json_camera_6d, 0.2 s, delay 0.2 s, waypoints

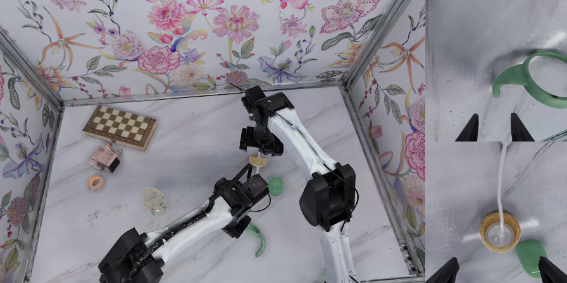R 149 31 897, 3 48 88, 98 15 -11, 81. L 45 241 820, 1 48 88, 79 54 -31, 32. Camera 902, -2 -47 -88
{"right": {"position": [0.149, 0.031, 0.897], "rotation": [0.181, -0.867, 0.465, 0.983, 0.147, -0.108], "gripper": 0.081}, "left": {"position": [0.045, 0.241, 0.820], "rotation": [0.619, -0.692, 0.372, 0.786, 0.538, -0.306], "gripper": 0.032}}

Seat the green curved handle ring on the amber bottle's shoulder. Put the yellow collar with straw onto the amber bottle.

{"right": {"position": [0.150, 0.033, 0.898], "rotation": [0.181, -0.864, 0.471, 0.983, 0.145, -0.110], "gripper": 0.080}, "left": {"position": [0.046, 0.249, 0.832], "rotation": [0.626, -0.690, 0.364, 0.780, 0.544, -0.310], "gripper": 0.032}}
